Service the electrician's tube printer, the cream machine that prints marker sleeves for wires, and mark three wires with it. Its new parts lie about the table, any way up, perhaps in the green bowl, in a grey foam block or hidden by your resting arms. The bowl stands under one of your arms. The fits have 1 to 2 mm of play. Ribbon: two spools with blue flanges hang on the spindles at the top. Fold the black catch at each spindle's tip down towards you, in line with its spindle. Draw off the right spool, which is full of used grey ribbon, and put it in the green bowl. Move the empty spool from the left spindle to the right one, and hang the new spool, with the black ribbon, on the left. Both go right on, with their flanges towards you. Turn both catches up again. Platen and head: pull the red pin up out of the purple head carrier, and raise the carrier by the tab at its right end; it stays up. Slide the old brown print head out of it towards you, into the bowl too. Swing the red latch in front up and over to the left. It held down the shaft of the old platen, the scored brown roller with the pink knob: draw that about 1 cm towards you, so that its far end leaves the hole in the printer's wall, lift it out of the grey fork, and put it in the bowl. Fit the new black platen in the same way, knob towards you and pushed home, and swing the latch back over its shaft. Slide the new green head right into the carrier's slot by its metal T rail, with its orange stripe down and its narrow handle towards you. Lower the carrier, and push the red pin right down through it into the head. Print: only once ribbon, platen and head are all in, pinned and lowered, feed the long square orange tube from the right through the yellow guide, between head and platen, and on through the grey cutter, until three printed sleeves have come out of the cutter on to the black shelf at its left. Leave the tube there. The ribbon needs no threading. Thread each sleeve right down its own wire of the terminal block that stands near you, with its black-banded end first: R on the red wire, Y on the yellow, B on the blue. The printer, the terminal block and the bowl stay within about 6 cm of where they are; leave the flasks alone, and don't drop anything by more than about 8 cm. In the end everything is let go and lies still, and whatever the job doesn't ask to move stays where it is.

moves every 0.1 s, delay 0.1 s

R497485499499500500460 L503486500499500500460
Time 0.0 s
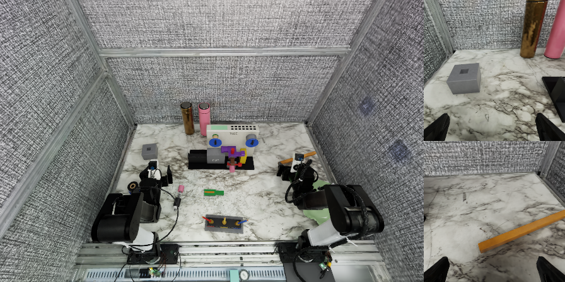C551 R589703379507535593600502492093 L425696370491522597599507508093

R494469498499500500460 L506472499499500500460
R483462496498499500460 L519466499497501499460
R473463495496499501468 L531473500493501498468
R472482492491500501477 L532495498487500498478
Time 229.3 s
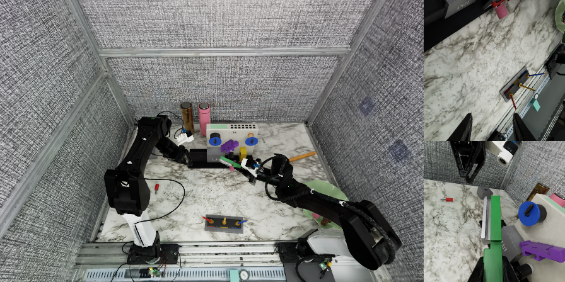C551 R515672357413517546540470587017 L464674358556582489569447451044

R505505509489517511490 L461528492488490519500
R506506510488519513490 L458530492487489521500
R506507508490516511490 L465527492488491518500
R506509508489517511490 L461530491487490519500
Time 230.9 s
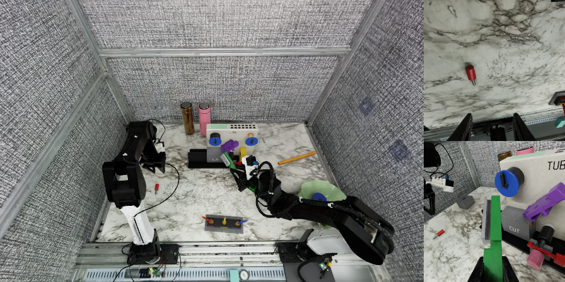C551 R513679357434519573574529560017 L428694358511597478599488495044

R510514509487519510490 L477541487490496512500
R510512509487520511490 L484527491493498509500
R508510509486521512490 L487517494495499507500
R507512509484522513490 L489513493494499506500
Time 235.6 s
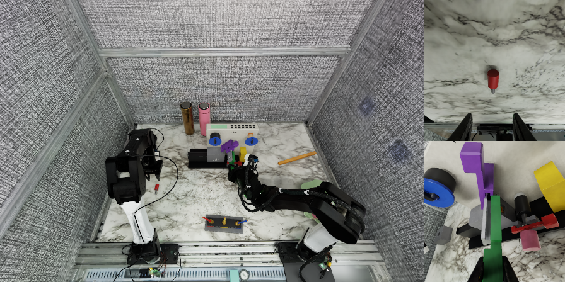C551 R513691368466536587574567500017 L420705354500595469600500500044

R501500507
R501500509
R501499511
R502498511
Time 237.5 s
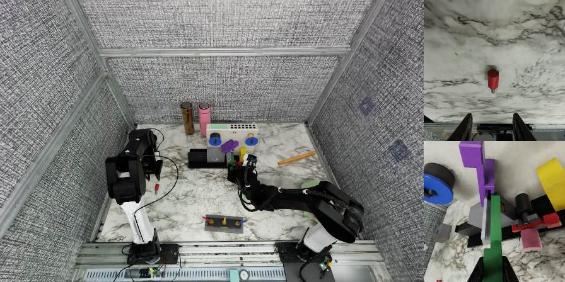C551 R512692368465537586575567501017 L420705354500595469600500500044

R507499480500503502490
R505498478500501502490
R504497483
R506500489
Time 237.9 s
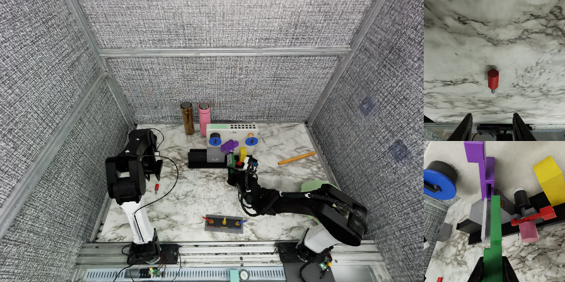C551 R513691364466536587574567501017 L420705354500595469600500500044

R507502493
R507502495
R506502494
R504502495
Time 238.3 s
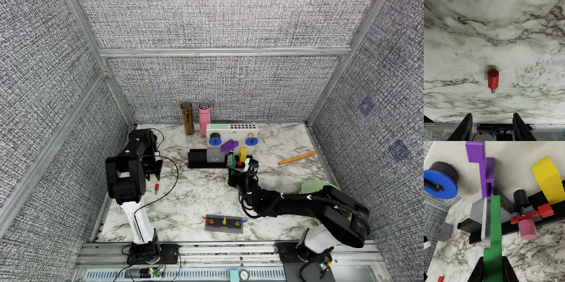C551 R513691363467535587574567501017 L420705354500595469600500500044

R502502497
R501503501
R500502505
R500502508
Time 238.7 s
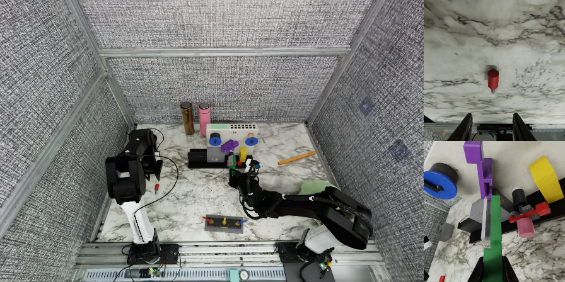C551 R514691362467535587573568500017 L420705354500595469600500500044

R499501510
R498501509
R496501510
R494501511
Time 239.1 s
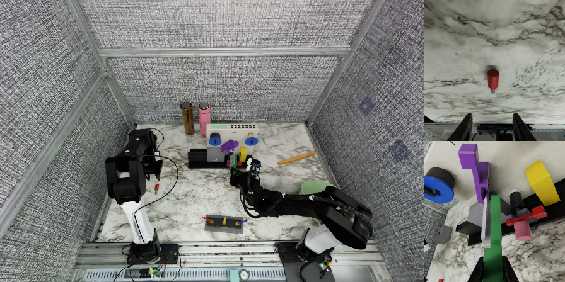C551 R516691363468536588573568499017 L420705354500595469600500500044

R494501510
R493500508500497499490
R492500505500497499490
R492500505500497499490
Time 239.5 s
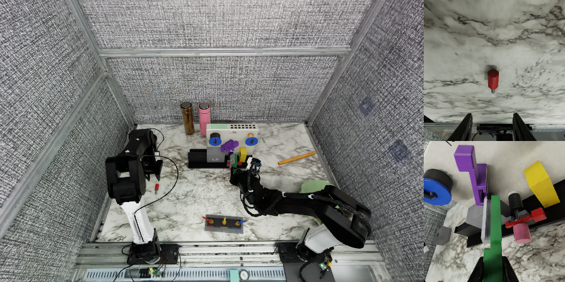C551 R516691365469536588573568498017 L420705354500595469600500500044

R493500505
R493500505
R495500504
R497500502
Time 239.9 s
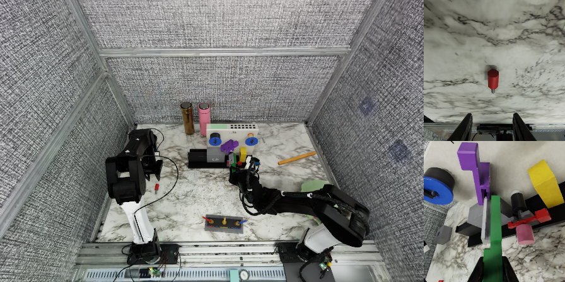C551 R514691365467536587573568499017 L420705354500595469600500500044

hold
hold
hold
hold
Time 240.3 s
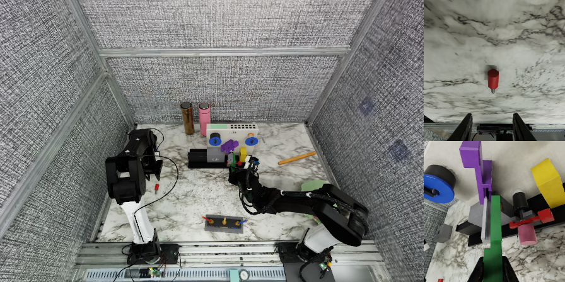C551 R514691366466536587574567500017 L420705354500595469600500500044

hold
R499500502
R499499503
R498498504
R498498504
R498499503
hold
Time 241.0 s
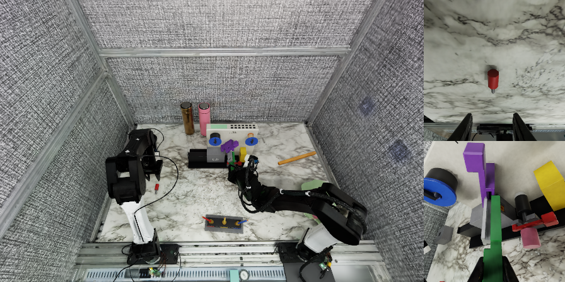C551 R513690367467536587573568500017 L420705354500595469600500500044

hold
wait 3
R500500501
R500500503
R500500505
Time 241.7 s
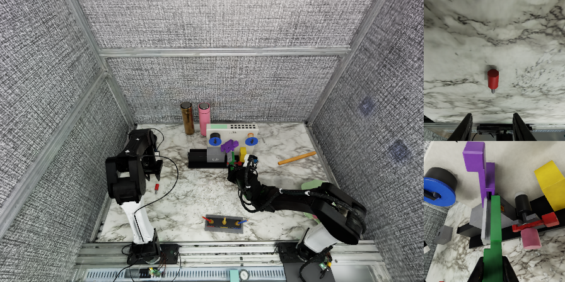C551 R513690368467536587574567500017 L420705354500595469600500500044

R500500506
R499499505
R500498507
R501497509
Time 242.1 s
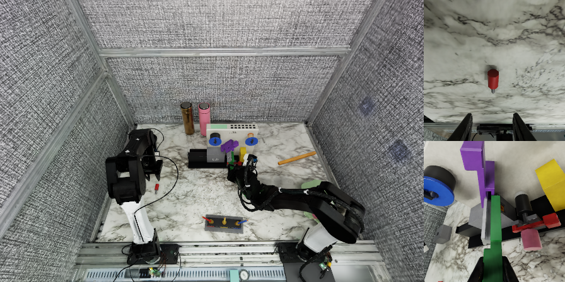C551 R512691368466537586574567500017 L420705354500595469600500500044

R502497511
R502496511
R503495510
R503495510502502502490
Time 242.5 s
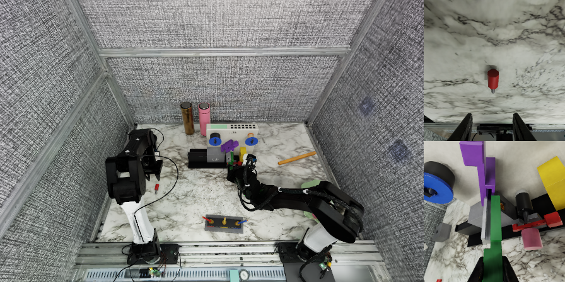C551 R512692368465538586575566501017 L420705354500595469600500500044

R504494510502502502490
R504494510502502502490
R504494510502502502490
R504494510502503502490
R504494510502503502490
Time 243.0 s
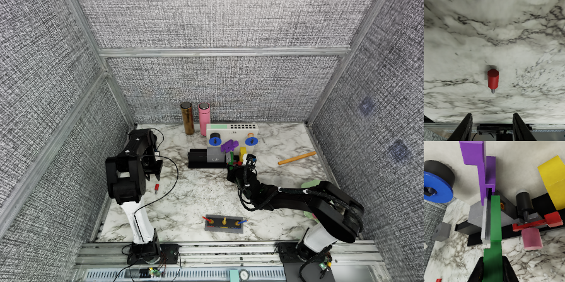C551 R512692368465538585575566501017 L420705354500595469600500500044

R504494510502503502490
R504494511502503502490
R504494511502503502490
R504494510502503502490
R504494510502503502490
R506495501502504502490
R507496492502505502490
R507496485502504502490
R507497480502504502490
R506495478502502503490
R505493484502502503490
R507494491501503503490
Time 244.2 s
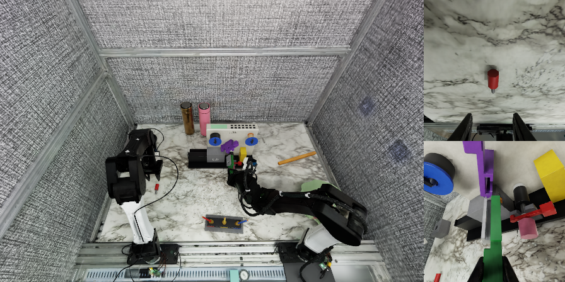C551 R512692363465538586575566501017 L420705354500595469600500500044

R507495496501503503490
R507497497501503502490
R506497496501503502490
R506497496501503502490
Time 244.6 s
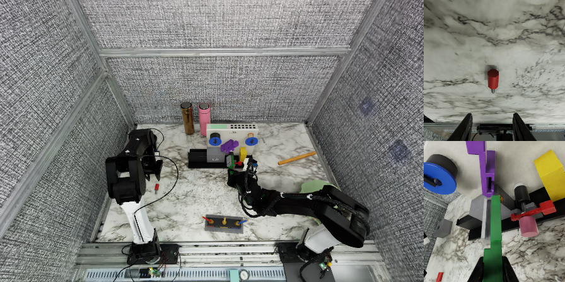C551 R512692362465538586575566501017 L420705354500595469600500500044

R505496497501502502490
R502496502
R500497506
R499499508
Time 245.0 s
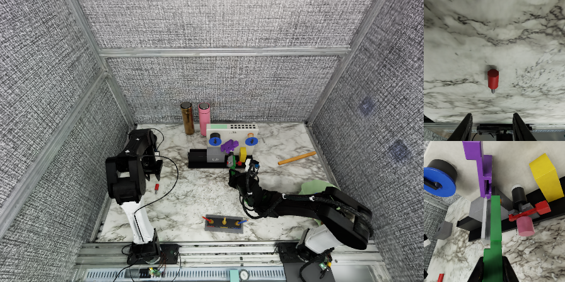C551 R514691362466537587574567500017 L420705354500595469600500500044

R498499510
R498499509
R496499511
R494499511
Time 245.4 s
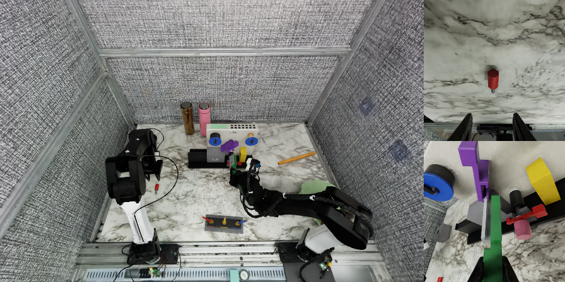C551 R515691363468537587574567499017 L420705354500595469600500500044

R493499510
R492499508
R491499506
R492499505
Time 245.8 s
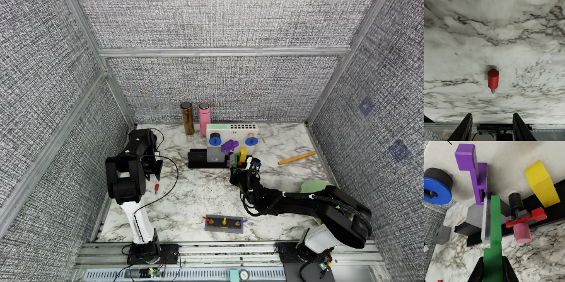C551 R516691365468537587574568498017 L420705354500595469600500500044

R492499505
R492499505
R493499504
R496499502
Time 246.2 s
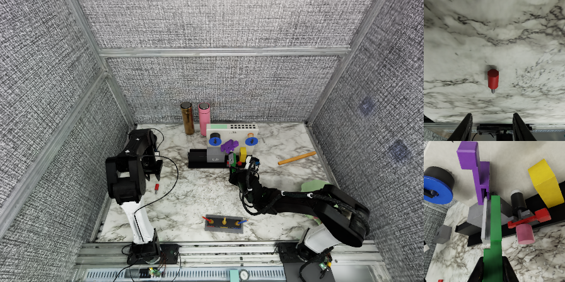C551 R514691365467537587574568499017 L420705354500595469600500500044

R498499501
hold
hold
hold
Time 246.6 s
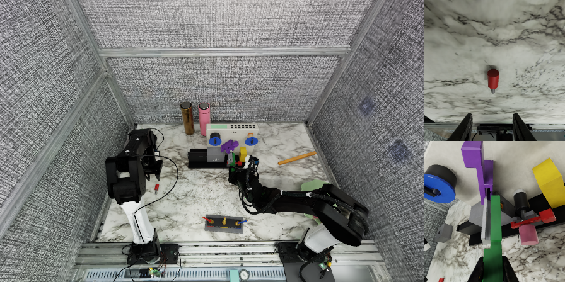C551 R513691366466536587574568501017 L420705354500595469600500500044

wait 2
R501501501
R501501503
R501501504
R501501505
R500500503
hold
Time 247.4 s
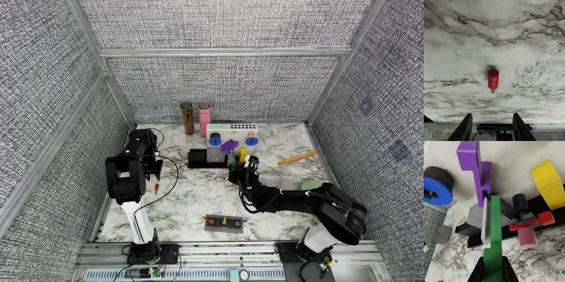C551 R514691367467537587574568500017 L420705354500595469600500500044

hold
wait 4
R500500501
R500499503
R500499505
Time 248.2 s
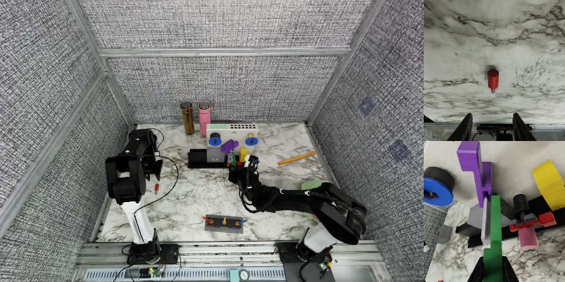C551 R514691367466536587574568501017 L420705354500595469600500500044

R500500506
R500501506
R500501507
R501500509
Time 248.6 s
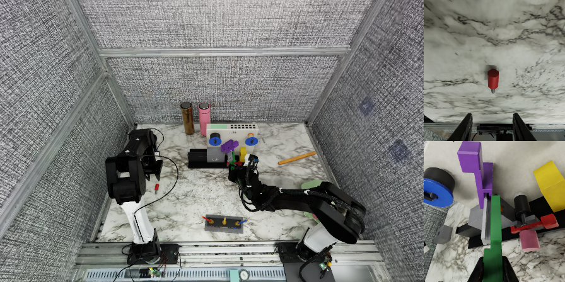C551 R514691368466536587574568501017 L420705354500595469600500500043

R501500511
R502500511
R502500511
R502500511
R502500511
R502500511
R502500511
R502500511
R502500511
R502500511
R502500510
R502500511
R502500511
R502500511
R503500501500502500490
R505501492500503500490
R504501485
R504502479500502500490
R505502477
R507500483500502501490
R509500490500503501490
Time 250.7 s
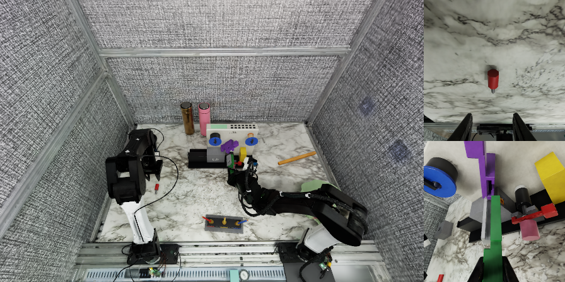C551 R512691364465536586574567502017 L420705354500595469600500500043

R509501494499503500490
R509501495499503500490
R508501496
R508501495
R508501495
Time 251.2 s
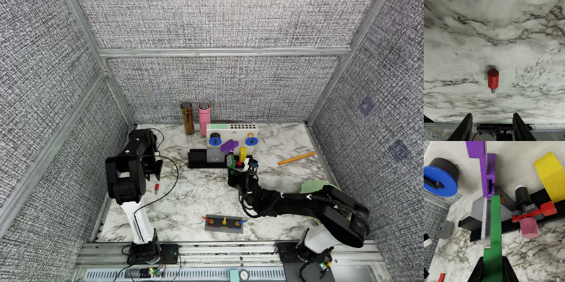C551 R513691363465536586573568502017 L420705354500595469600500500043

R506501499
R504503503
R502504507
R501503509
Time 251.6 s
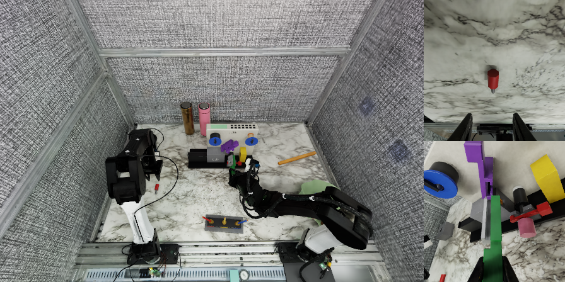C551 R514691362466536587573568501017 L420705354500595469600500500043

R501503511
R499503512
R496503510
R494502507
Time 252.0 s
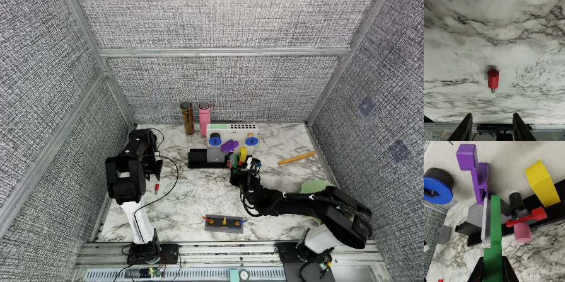C551 R516691364468536588573568499017 L420705354500595469600500500043

R494501505
R494500504
R494501504
R494501504
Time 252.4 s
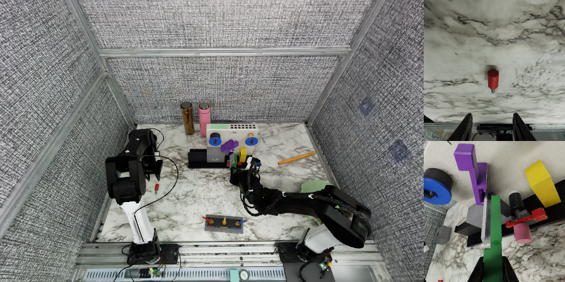C551 R516691365468537587573568499017 L420705354500595469600500500043

R495501503
R497500502
R498499501
R499498501
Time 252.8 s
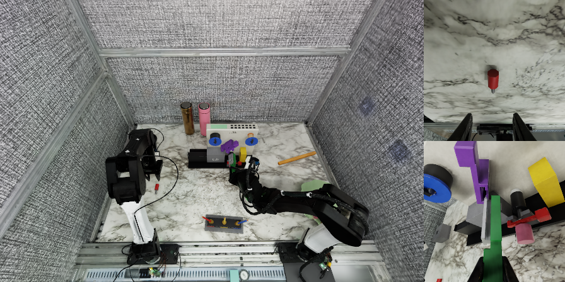C551 R514692365467537587574567500017 L420705354500595469600500500043

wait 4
R499499501
R498499502
R498498503
R498498503
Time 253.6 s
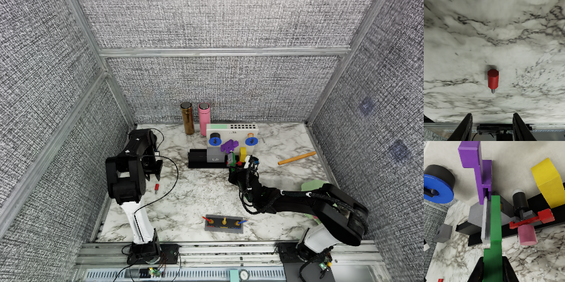C551 R514691366466537587574568500017 L420705354500595469600500500043

R498498503
R497498503
hold
R500503500
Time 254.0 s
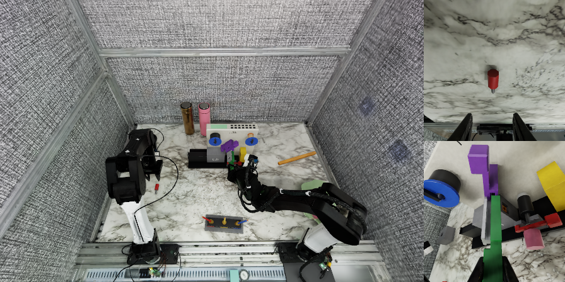C551 R512689368466535587572569501017 L420705354500595469600500500043

R502506498498500498490
R503507498498500497490
R503507498498500497490
R503507498498500497490
R502506498
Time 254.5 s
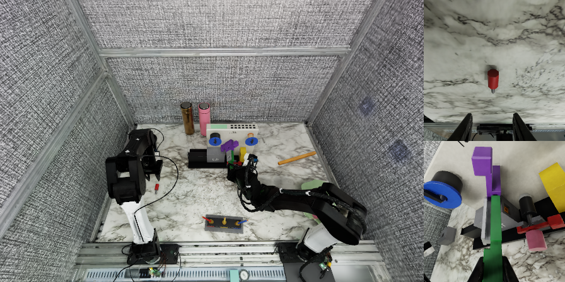C551 R512688368466535587573569501017 L420705354500595469600500500043

R502505498
R501503499
R501502499
hold
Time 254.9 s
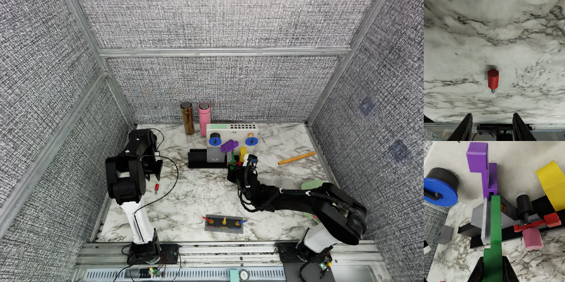C551 R512690367466537587574568500017 L420705354500595469600500500043

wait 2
R500500501
R500500503
R500500505
R500500507
R498498507
R497496507
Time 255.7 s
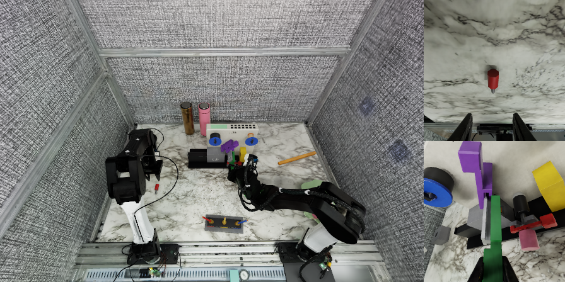C551 R513691368467538587575566499017 L420705354500595469600500500043

R497495509
R497495511
R497495511
R497495511
R497495511
